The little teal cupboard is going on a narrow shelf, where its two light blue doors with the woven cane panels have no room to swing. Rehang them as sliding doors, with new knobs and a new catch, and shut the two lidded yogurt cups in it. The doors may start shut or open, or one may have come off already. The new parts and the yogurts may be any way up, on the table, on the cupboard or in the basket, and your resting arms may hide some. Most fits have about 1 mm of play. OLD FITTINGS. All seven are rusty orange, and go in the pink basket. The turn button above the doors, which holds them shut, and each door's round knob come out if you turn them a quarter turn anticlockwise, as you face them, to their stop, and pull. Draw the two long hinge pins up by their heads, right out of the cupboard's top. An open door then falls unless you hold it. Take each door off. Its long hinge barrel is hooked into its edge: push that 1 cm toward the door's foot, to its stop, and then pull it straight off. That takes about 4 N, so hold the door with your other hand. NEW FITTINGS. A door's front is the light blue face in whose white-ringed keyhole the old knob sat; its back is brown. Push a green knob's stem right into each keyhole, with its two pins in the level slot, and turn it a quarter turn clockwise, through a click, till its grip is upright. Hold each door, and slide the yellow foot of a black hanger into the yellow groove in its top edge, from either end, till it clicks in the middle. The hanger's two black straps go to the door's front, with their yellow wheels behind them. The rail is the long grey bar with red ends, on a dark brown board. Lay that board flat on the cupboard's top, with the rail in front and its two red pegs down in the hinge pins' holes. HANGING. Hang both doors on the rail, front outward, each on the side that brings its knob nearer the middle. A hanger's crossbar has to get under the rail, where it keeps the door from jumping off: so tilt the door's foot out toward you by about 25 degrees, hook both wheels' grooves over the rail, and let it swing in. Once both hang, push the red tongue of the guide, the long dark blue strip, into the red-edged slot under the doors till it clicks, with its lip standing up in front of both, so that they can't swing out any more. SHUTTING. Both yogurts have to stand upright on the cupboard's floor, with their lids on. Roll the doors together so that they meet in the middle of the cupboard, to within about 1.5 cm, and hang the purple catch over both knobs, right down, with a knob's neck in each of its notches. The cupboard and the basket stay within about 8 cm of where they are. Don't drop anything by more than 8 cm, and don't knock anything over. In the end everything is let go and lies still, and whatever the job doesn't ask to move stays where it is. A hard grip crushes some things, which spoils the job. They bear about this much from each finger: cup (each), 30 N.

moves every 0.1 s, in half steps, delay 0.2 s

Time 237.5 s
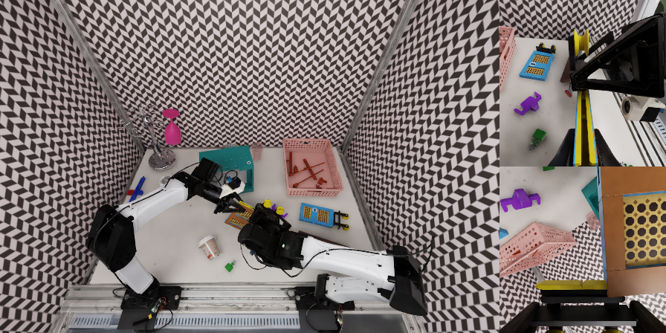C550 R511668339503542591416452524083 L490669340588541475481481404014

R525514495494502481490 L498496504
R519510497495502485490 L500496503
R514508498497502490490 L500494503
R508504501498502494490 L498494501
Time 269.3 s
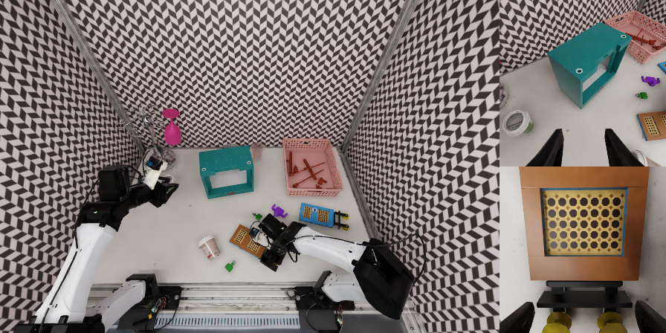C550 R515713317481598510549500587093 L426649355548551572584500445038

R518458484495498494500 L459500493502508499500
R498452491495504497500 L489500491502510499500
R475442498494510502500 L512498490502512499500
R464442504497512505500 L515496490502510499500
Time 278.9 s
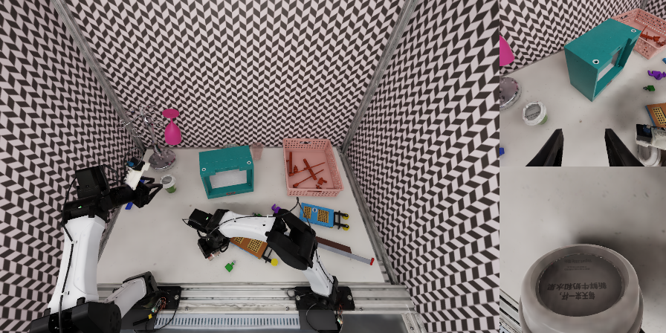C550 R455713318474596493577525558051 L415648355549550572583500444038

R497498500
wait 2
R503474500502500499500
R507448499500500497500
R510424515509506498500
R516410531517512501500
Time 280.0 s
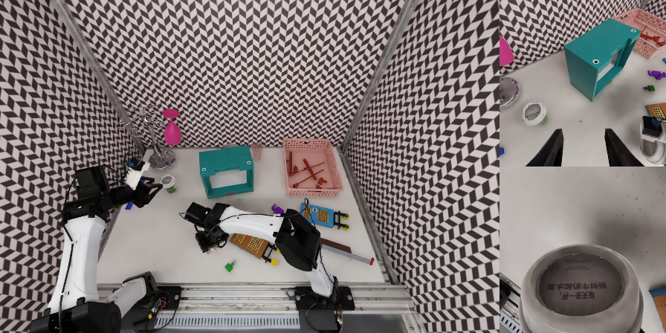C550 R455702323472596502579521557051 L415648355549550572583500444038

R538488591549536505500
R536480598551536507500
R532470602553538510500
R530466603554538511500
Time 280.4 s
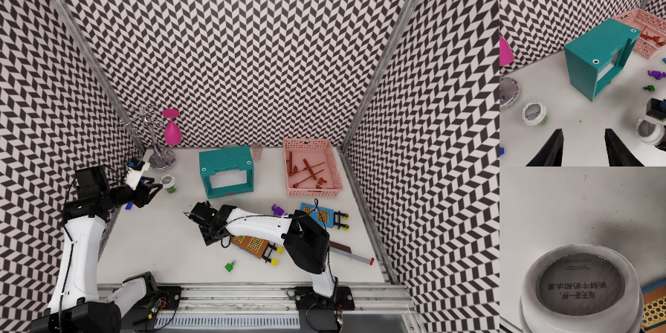C550 R459701332474593525586511550051 L415648355549550572583500444038

R533466600554538511500
R535466599554536511500
R536466598554538511500
R536464598557538512500
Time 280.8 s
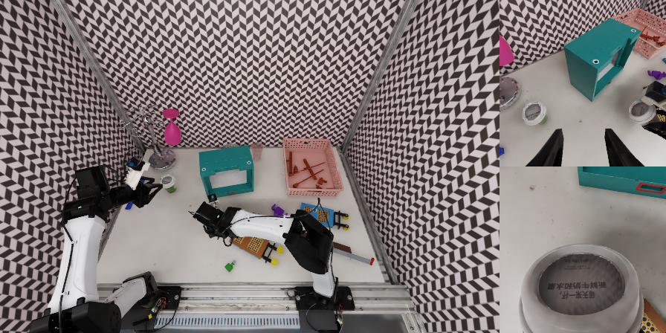C550 R463701344477584549592503538051 L415648355549550572583500444038

R536460598559538513500
R538460597559538513500
R541464597557538512500
R542470596557540509500
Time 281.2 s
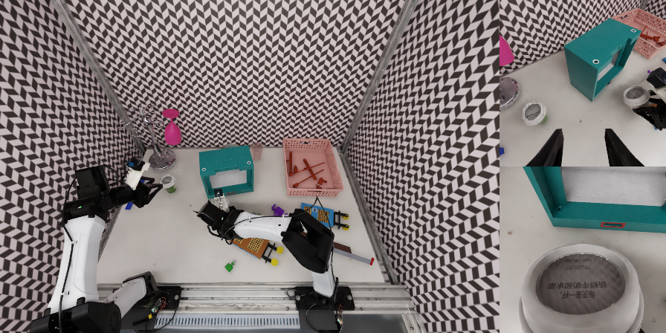C550 R466699356483570569597499525051 L415648355549550572583500444038

R542478593555538506500
R544484589554538504500
R543482587554534504500
R540480590553532507500
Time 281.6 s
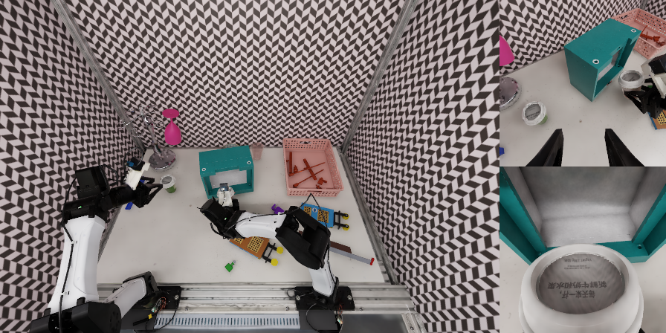C550 R469695368491551586600501510051 L415648355549550572583500444038

R535484584548524504500
R531488573539518503500
R527488559534514503500
R521484537525510502500
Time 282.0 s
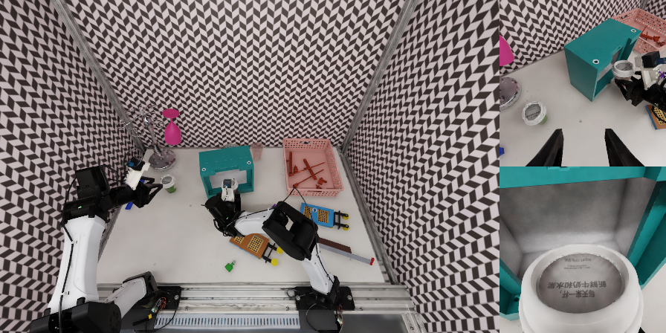C550 R472696381501532595600501499051 L415648355549550572583500444038

R519490528520508502500
R518494524516508500500
R521504524513508500500
R524510525510508499500
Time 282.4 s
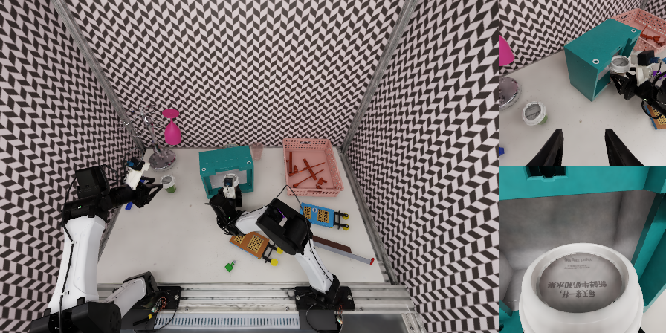C550 R473696386502522597600501497051 L415648355549550572583500444038

R521508524510508499500
R518502524510506502500
R517502523510506502500
R514498520510506502500
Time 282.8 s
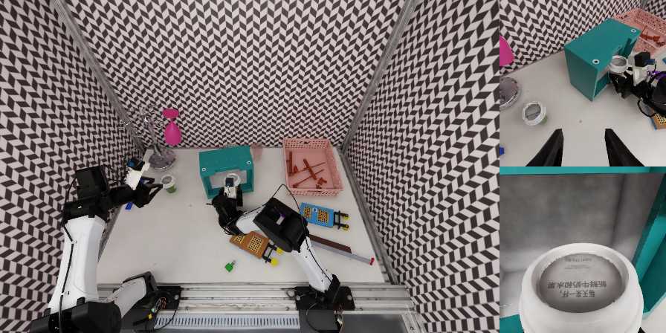C550 R475698388504520598600499496051 L415648355549550572583500444038

R511494517508504503500
R510492512508504503500
R510490512507504505500
R512492511505504503500
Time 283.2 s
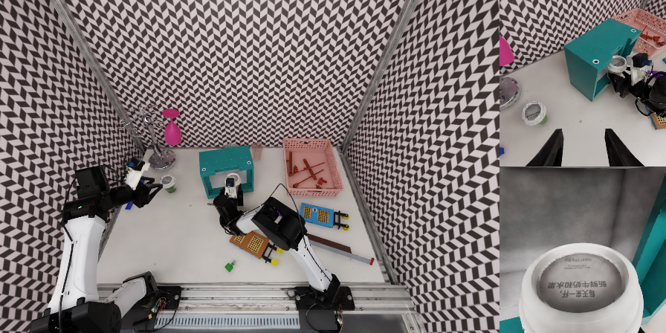C550 R475699390504518598600499496051 L415648355549550572583500444038

R512494511505504503500
R509496508504504502500
R507500505
hold
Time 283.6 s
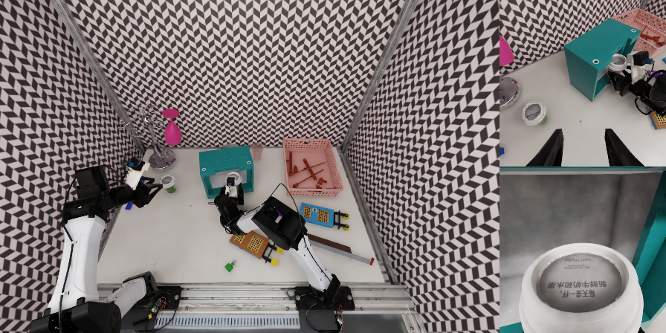C550 R476698391505516599600500495051 L415648355549550572583500444038

hold
hold
hold
hold
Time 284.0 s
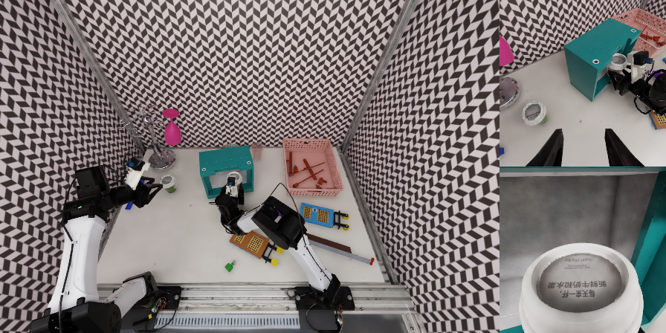C550 R476698391506515599600500494051 L415648355549550572583500444038

hold
R499502511503500500500
R501502523506500500500
R501506536508500501500
R504508541510498499500
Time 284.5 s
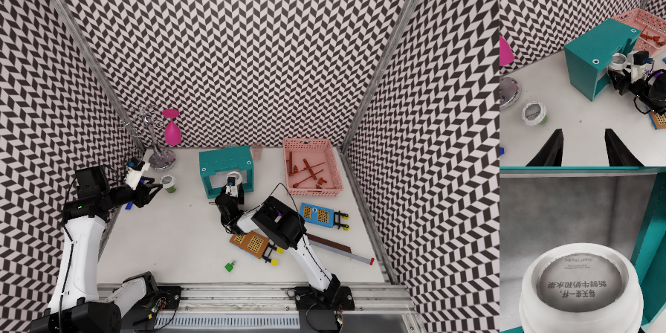C550 R476698392506515599600500494051 L415648355549550572583500444038

R501510541510496499500
R497508537508494501500
R491502526507494502500
R490498522507494502500
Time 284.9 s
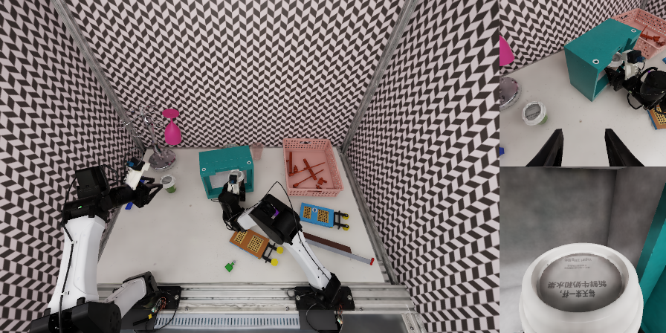C550 R479701398509511599600500491051 L415648355549550572583500444038

R489498518504494502500
R490502516503494500500
R493504514503494500500
R492506515503494500500
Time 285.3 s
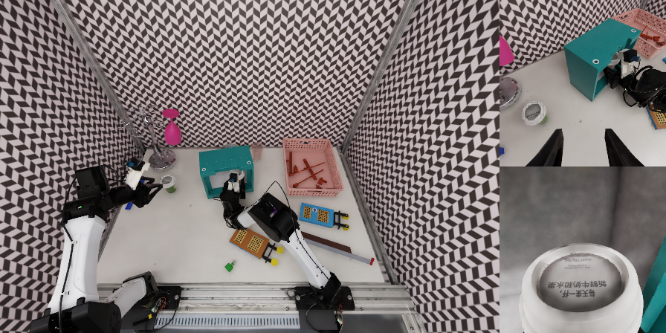C550 R478702402509508599600500491051 L415648355549550572583500444038

R492508515501494502500
R490506516501494502500
R491502511501494502500
R492502506500494500500
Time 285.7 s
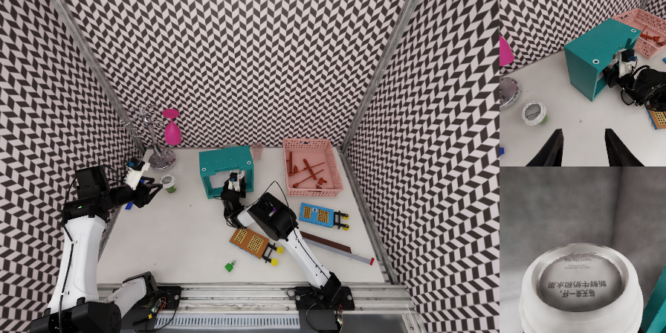C550 R479703404510507599600500490051 L415648355549550572583500444038

R491502502500494500500
R491502502500494500500
R491502502500494500500
R491502502500494500500
R493500501
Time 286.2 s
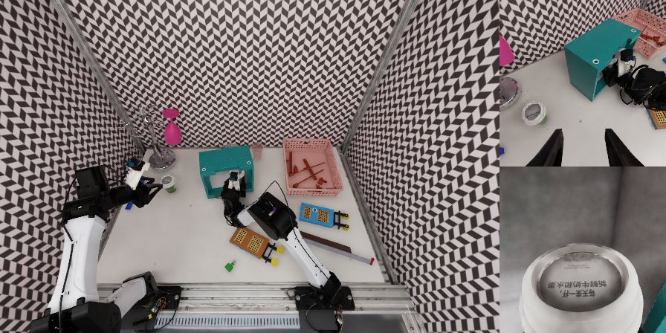C550 R479703405510507599600500490051 L415648355549550572583500444038

R496500501
hold
hold
hold
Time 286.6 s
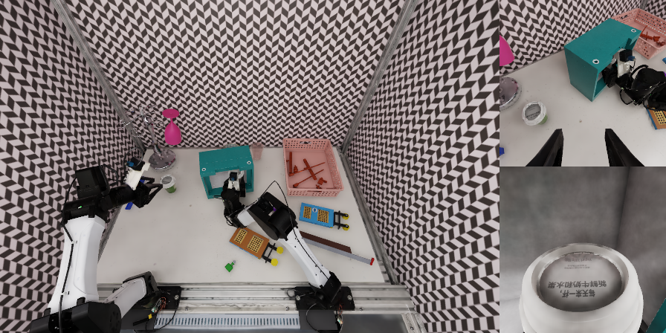C550 R478703405507507600600500493051 L415648355549550572583500444038

hold
R500500500500500500514
R500500500500500500512
R500500500500500500507
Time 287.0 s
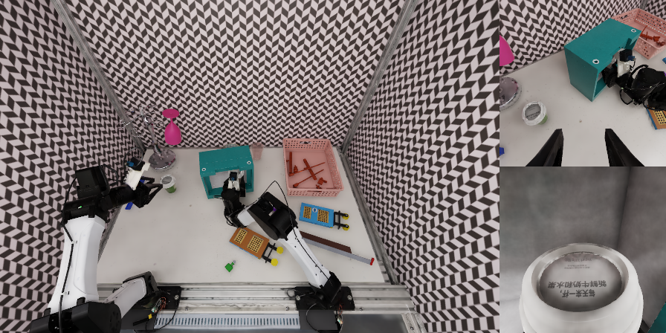C550 R478703405507507600600500493053 L415648355549550572583500444038

R502506499
R502508499
R502508499
R502508499
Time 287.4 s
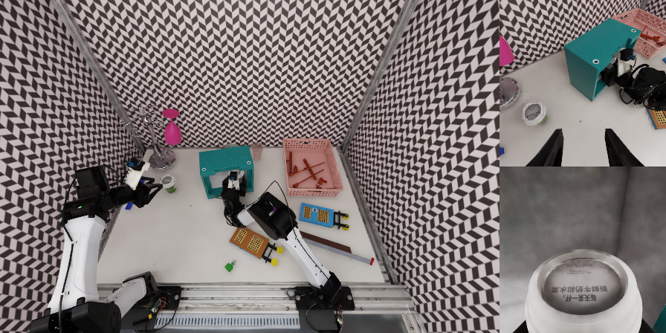C550 R478702405507505600600502493063 L415648355549550572583500444038

R502508499
R502508499
R502508499
R502506499
R502504499
R502504499
hold
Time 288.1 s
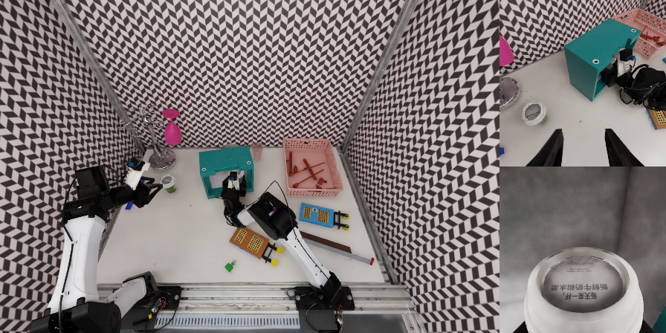C550 R478703405507506600600501493063 L415648355549550572583500444038

hold
R501500489 L485516516509498498506
R499496480497500500500 L470534533517498499506
R498494467494500500500 L455564546523498496511
R498490457492500499500 L443572557527498495508
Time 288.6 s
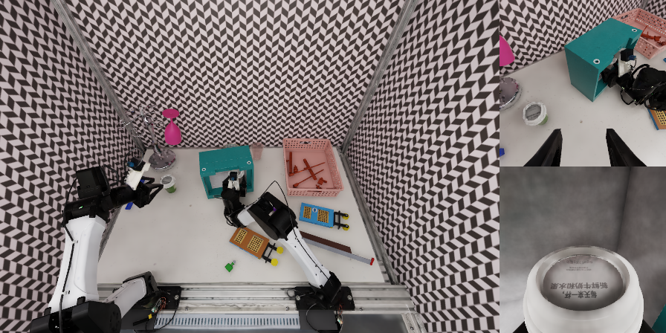C550 R478703405507507600600500493063 L414650356548550572583500444042

R498484436483502499500 L440578562531500497512
R494480419479502500500 L440576565534500497508
R489462410479502503500 L438572563537500497511
R486438412482502510500 L435570563538500499507
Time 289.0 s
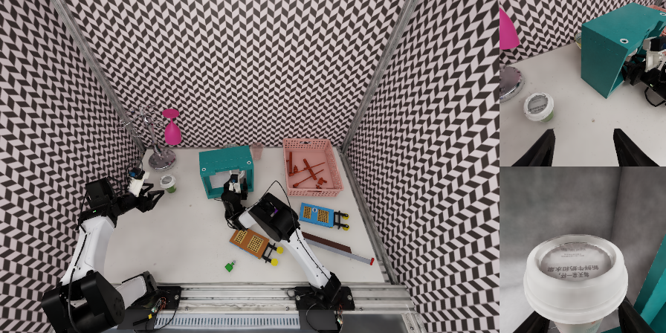C550 R479705399507512599600497493063 L406669362547545576585498448057

R493444443491504511500 L434572562537500497511
R501462467495506510500 L436574560534498497508
R508486485498506504500 L440582556529498494510
R508496488 L444588551525498492506
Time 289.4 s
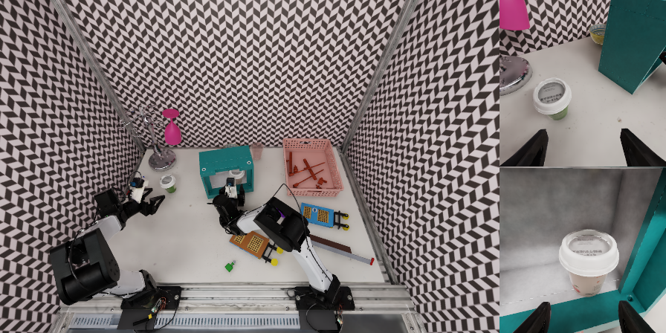C550 R475698388504521598600499496063 L396689370547538580587497450070

R506490492501504504500 L460546537521500497500
R506486492502504506500 L474502522521500500500
R505484496504504505500 L486460517524502506500
R503482497504504505500 L489460512520504504500
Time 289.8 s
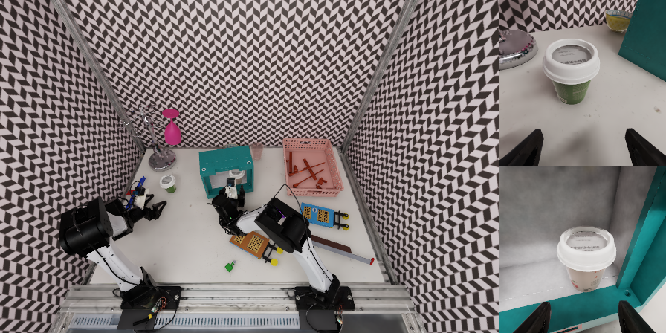C550 R476699387506523597600498495063 L390708376546533582588493453077

R499480498 L492474506511502501500
R496482498 L493480504507502499500
R496488498 L493484504
R494496500 L494488502
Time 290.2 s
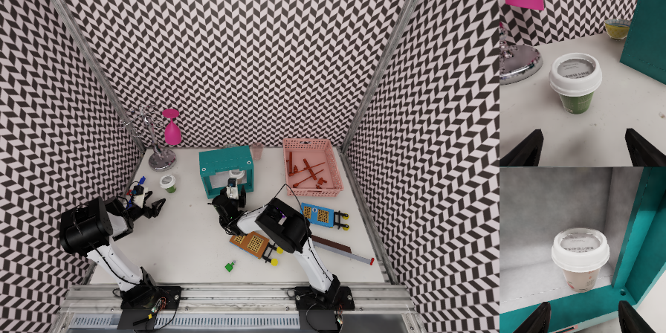C550 R478698387508522597600500492063 L389705377547528584588498452077

R494502500 L495490504
R496502498 L498494501
R497500500 L498496501
hold
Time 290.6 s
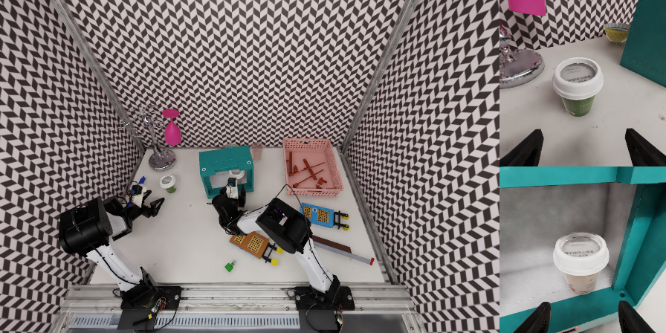C550 R477697387508522597600500492063 L388703378547526584587499452077

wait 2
L502502514
L505506527500498503500
L511516541
L518530548
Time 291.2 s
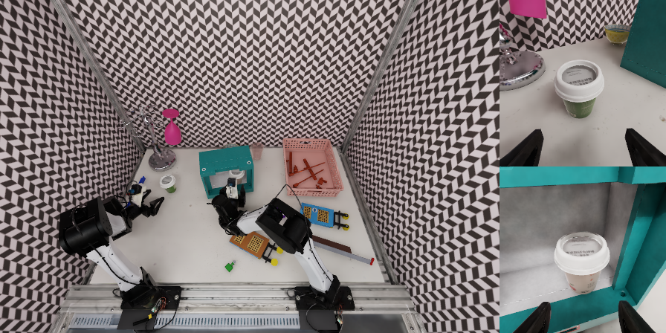C550 R477697387507522597600500492063 L388702379547526585588499452077

L523544549495496497500
L522548547493496498500
L518544545494494500500
L516538544496494501500
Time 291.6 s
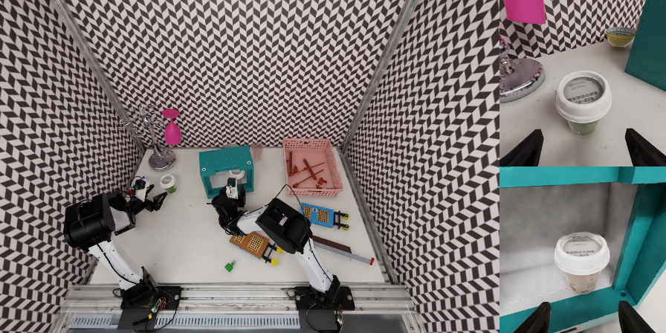C550 R477697387507522597600500492063 L390703385548525584587501450077

L512534529496494501500
L511536525494494500500
L510536523494494500500
L514536525494494500500
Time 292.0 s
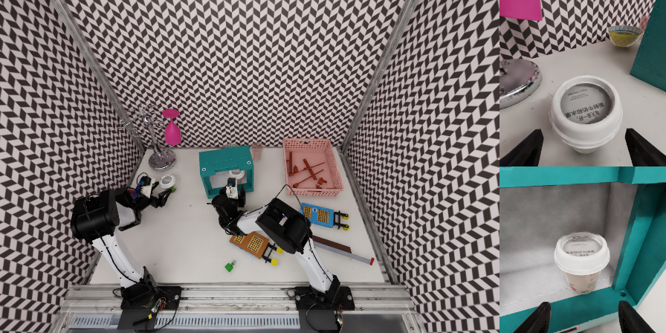C550 R477697387507522597600500492063 L393705391548525584587501451077

L513536518494496500500
L511536517494496500500
L509536516494496500500
L511536517494496500500
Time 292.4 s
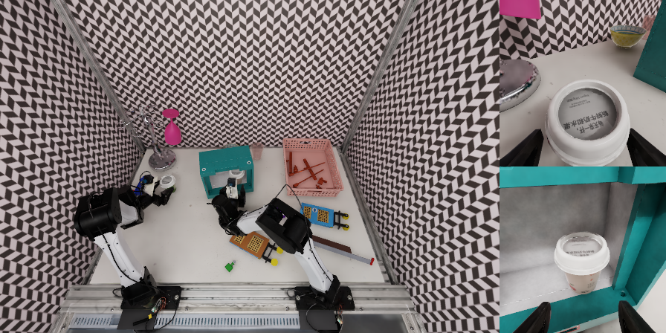C550 R477697387507522597600500492063 L394707394547525585587500451077

L514536517494498500500
L513536512494498500500
L508534509494496500500
L507532505494496500500
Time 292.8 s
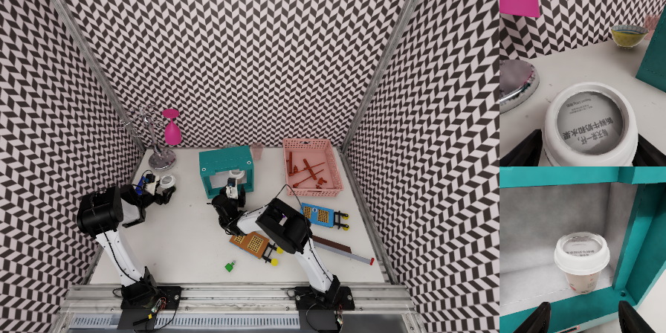C550 R477697387507522597600500492063 L395708396548524584587500451077

L505530503494496500500
L507530502493496501500
L507532502493498501500
L506528500494498500500
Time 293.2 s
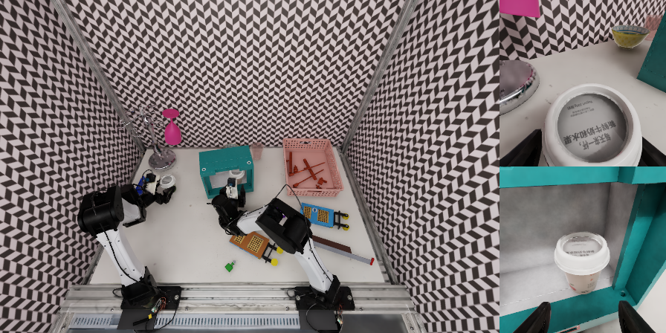C550 R477697387507522597600501492063 L395708396547524585587500451077

L503520500
L498506501
hold
L501496502
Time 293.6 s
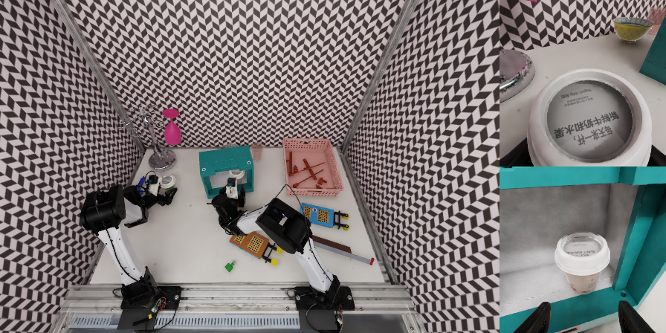C550 R477697387507522597600501493063 L396712396547527584588498452077

hold
hold
hold
hold
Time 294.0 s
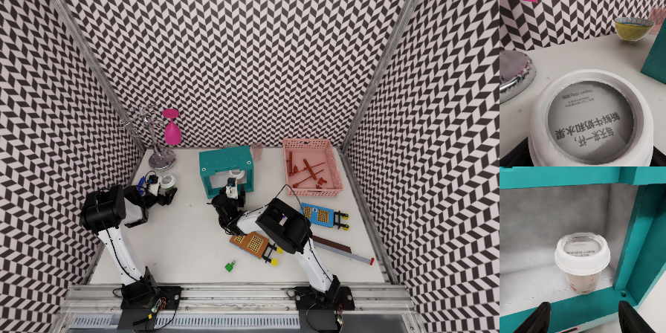C550 R477697387507522597600501493063 L396712397546527585588499452077

hold
L500498500500500500495
L500498500500500500495
L500498500500500500495
L500498500500500500495
L500498500500500500495
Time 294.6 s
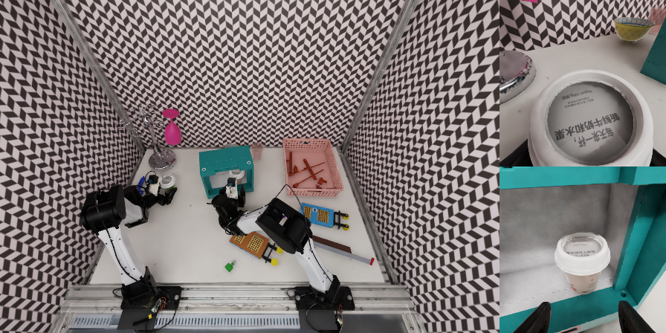C550 R477697387507522597600501493063 L396712397546527585588499452073

L500498500500500500495
L500498500500500500495
L500498500500500500495
L500498500500500500495
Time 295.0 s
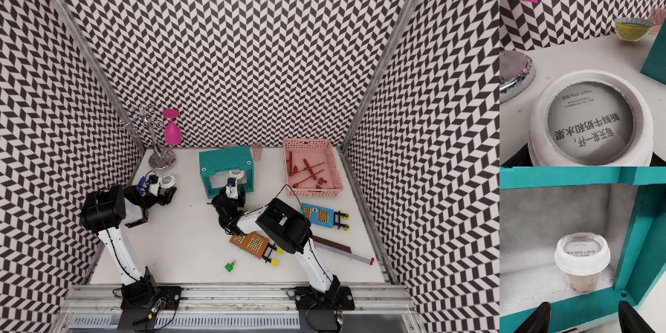C550 R477697387507522597600501493063 L396712397546527585588499452066

L500498500500500500495
L500498500500500500495
L499498498500500500495
L499498498500500500495
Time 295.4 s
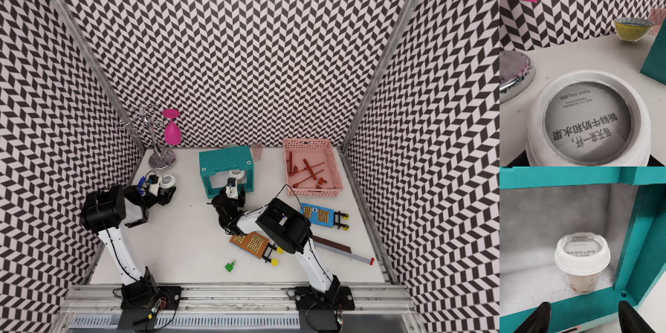C550 R477697387507522597600501493063 L396712397546527584588499452059

L499498498501500502495
L499500498500500500495
L499500498500500500495
L499500498500500500495
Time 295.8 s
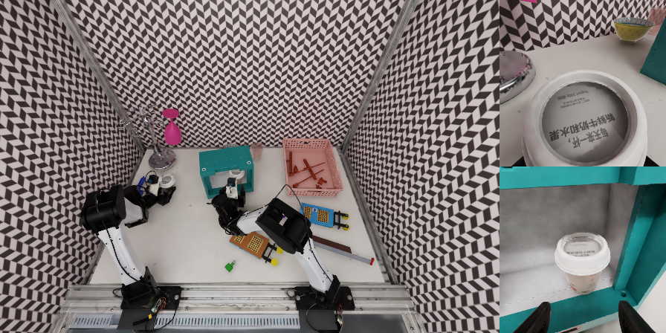C550 R477697387507522597600501493063 L396712397546527584588499452054

L499500498500500500495
L499500498500500500508
hold
hold
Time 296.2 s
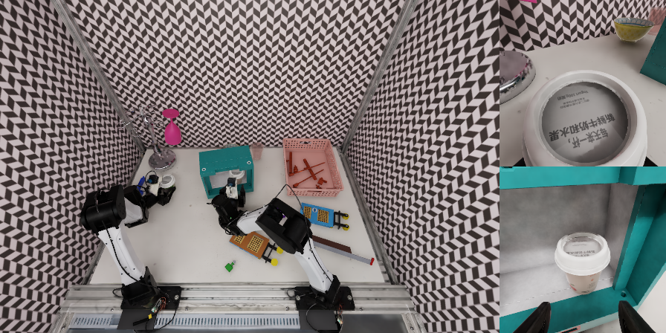C550 R477697387507522597600501493063 L396712397546527585588499452053

hold
R522494489494498500500 L505480496497502500500
R544488478490496498500 L507460496493502498500
R568478463485494497500 L508434494493498498500
R580466458485496497500 L509414495497494500500
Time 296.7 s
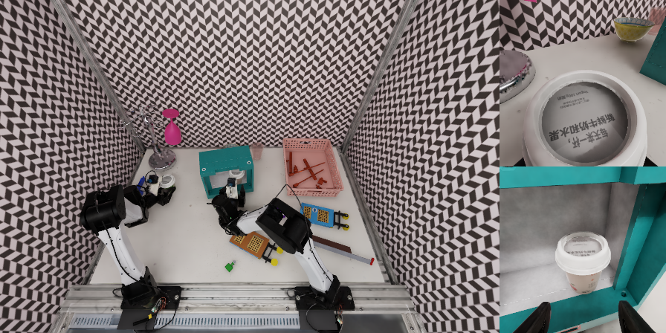C550 R477697386506523597600500493063 L396711396547528584588497452053

R574464463486496499500 L509418495498490501500
R574474460485496497500 L524430488497486500500
R577488455480496496500 L533440480493482498500
R582492454479496494500 L536442477493478498500
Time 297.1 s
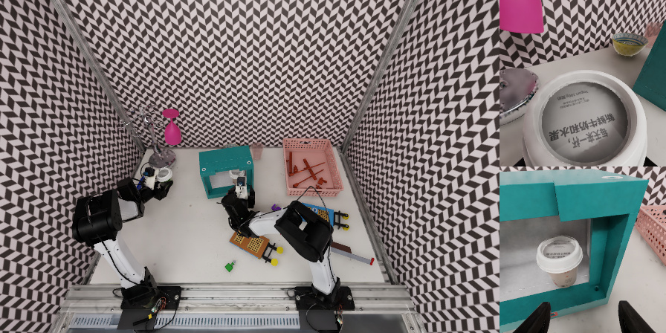C550 R487690380504527596600500496063 L397698396544528585589499454053

R583488453479496494500 L539438475496476498500
R583488453479496494500 L539436472497472500500
R582492451478496493500 L538446468497472500500
R582496448478496493500 L538452462497468500500
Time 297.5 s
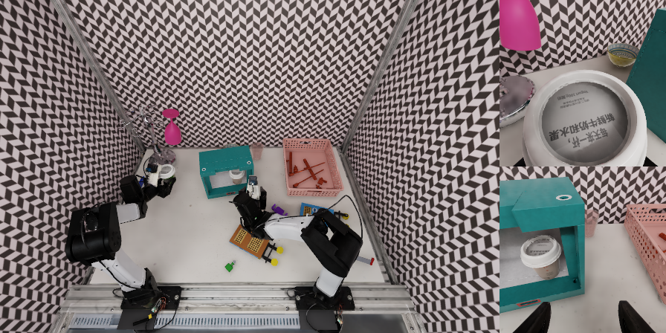C550 R499684375502533594600500498063 L405687392538530588592498461053

R584498447477496491500 L537460458497466500500
R581502447477496491500 L536466456497466500500
R579500448477496491500 L536472456499464498500
R579498448478494493500 L535478454502460499500
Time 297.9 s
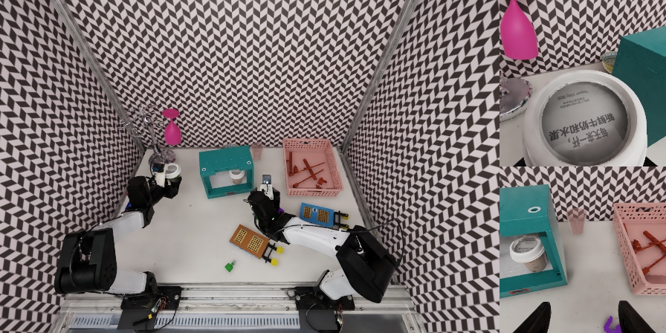C550 R510677369500539592600501500063 L415679385529530591595499470053

R579500448478494493500 L533484453502460499500
R579496451481496493500 L533488453503458497500
R575494452482496492500 L530488456505456496500
R572494455482496492500 L530492456506456495500
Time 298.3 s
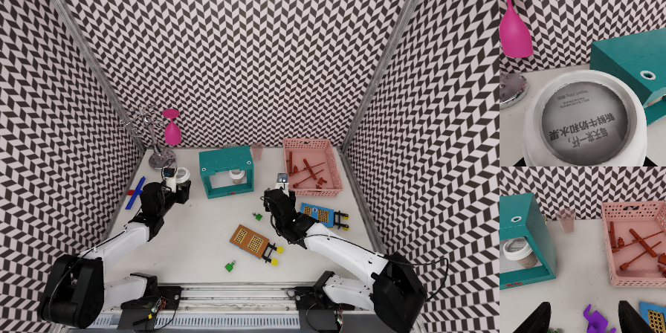C550 R522670363499543590600504500063 L427675376520531593598499479053

R550506466485496492500 L532502460506456495500
R526514478486494493500 L530510464506456495500
R505520488488494492500 L531514466506456495500
R503516492492496494500 L514514480506460495500
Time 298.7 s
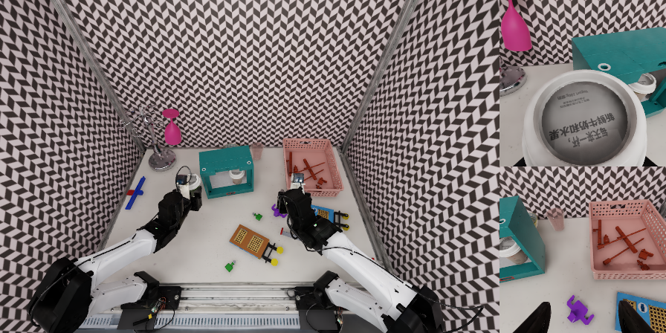C550 R532666358499546589600504499063 L439675368510530595599499490053

R503510495495498494500 L517516489506462495500
R503506497 L526516496508462494500
R503504497 L544520499509462492500
L543508500511470491500
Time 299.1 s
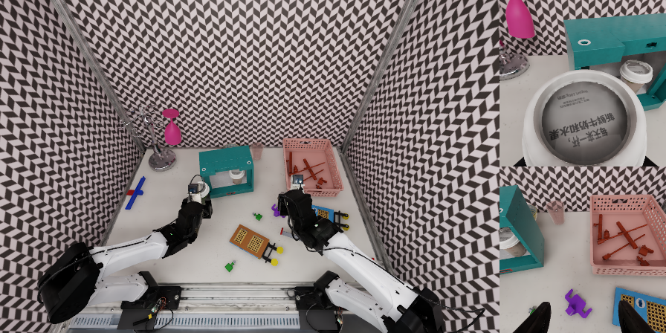C550 R532668357498549587600501501063 L446681363499532595600501501053

L534510515510468494500
L533514530510468497500
L547526539507468499500
L537526528504476502500
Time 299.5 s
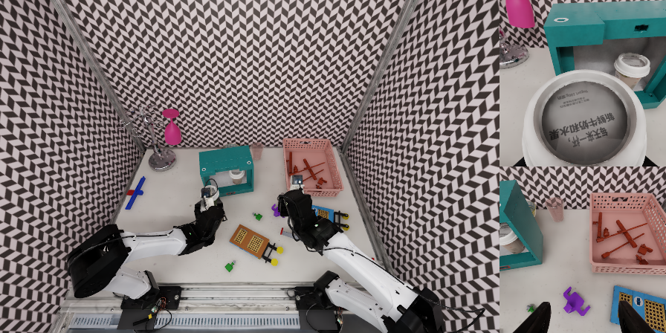C550 R532668357499550586600500502063 L455686363490532594599500511053

L524518540508476501500
L514514556513476500500
L517516569514476498500
L503508571521482497500
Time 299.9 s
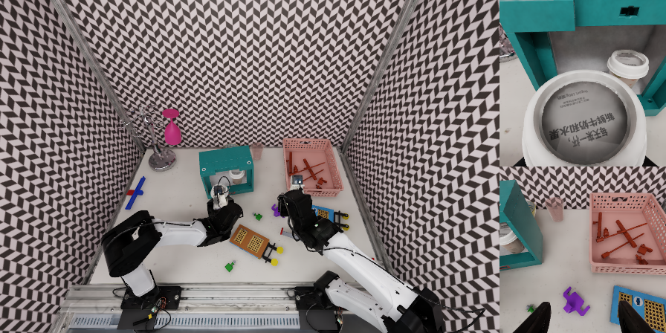C550 R532668357499550586600500502063 L464692369483532593598501518053

L486496564528484499500
L480486557530488501500
L480490544527490504500
L479498531518490506500
